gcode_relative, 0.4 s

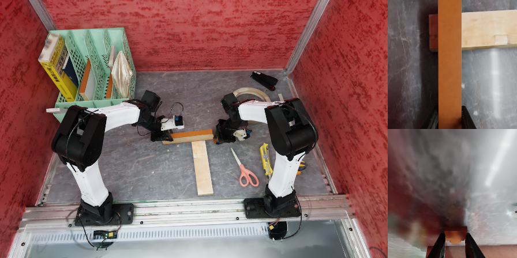R 299 -136 15, -1 36 -93, -100 -4 0, 20. L 302 71 51, 0 -54 -84, -100 -1 1, 22. Camera -164 -1 848, 53 -3 -85, -4 -100 1

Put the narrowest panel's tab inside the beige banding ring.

T1 G91 G1 X-0.1 Y-15.8 Z38.8 A-0.3 B0.0 C0.4 S16.7
T2 G91 G1 X0.0 Y0.0 Z0.0 A0.0 B0.0 C0.0 S0.0
